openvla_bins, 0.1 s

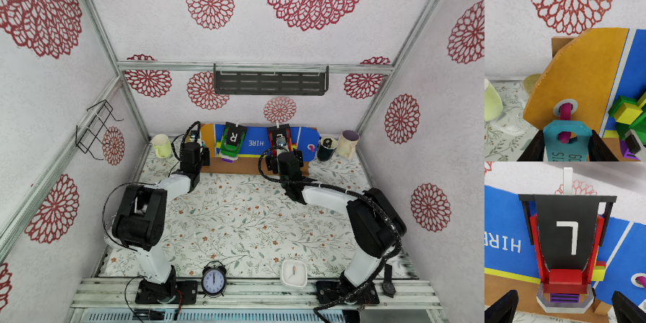R 166 -34 910, 3 -57 82, 97 -17 -16, 92. L -180 -54 950, 0 -50 87, 100 2 1, 42. Camera 876, 1 -64 -77

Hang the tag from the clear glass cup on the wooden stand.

128 128 128 128 128 128 255 127 126 131 128 128 128 69
